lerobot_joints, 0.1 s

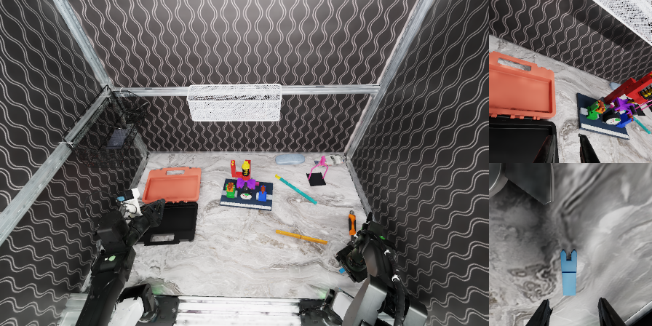R joints -31 68 33 -54 -1 29, 134 -387 35, 0 1 -100, -87 -49 0, 43. L joints 11 40 24 -1 26 -25, 294 287 221, 93 -27 -27, -10 -86 51, 24. Camera -82 -44 870, 66 4 -75, 3 -100 -3
{"right_j1.pos": -31.4, "right_j2.pos": 68.0, "right_j3.pos": 32.7, "right_j4.pos": -54.2, "right_j5.pos": -0.7, "right_j6.pos": 29.2, "right_grip.pos": 45, "left_j1.pos": 10.8, "left_j2.pos": 39.7, "left_j3.pos": 23.6, "left_j4.pos": -0.6, "left_j5.pos": 26.5, "left_j6.pos": -24.5, "left_grip.pos": 25}

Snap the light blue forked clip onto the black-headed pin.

{"right_j1.pos": -31.0, "right_j2.pos": 70.2, "right_j3.pos": 31.6, "right_j4.pos": -50.2, "right_j5.pos": -1.1, "right_j6.pos": 29.4, "right_grip.pos": 45, "left_j1.pos": 10.8, "left_j2.pos": 39.7, "left_j3.pos": 23.6, "left_j4.pos": -0.6, "left_j5.pos": 26.5, "left_j6.pos": -24.5, "left_grip.pos": 25}
